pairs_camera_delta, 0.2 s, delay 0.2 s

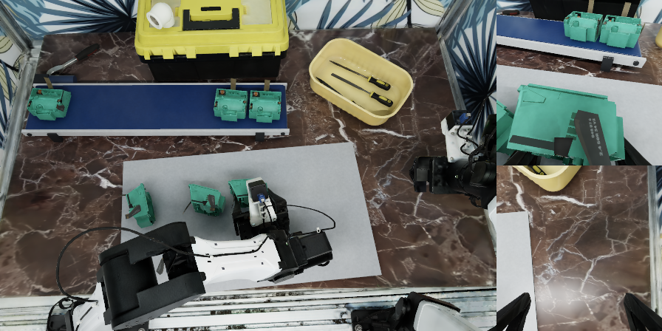R 376 14 780, 0 -5 100, 100 -1 0, 92. L 11 70 848, -24 -64 73, 96 -25 11, 68. Camera 871, 0 -39 -92

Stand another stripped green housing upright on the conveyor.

R: grip=+1 | L: position x=-1 y=-1 z=-8 rotation rx=+0.2 ry=-1.1 rz=+0.4 grip=-11
